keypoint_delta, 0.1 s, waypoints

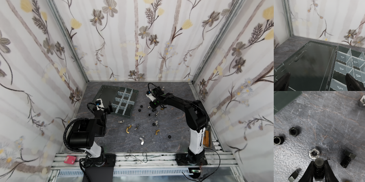R 148 849 542, -27 90 33, 78 0 62, 16. L -250 775 499, -11 16 98, 98 -12 13, 93. Camera 907, 1 77 63, 100 -2 0

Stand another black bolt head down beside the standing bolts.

R499483525483462564460461543 L500500500
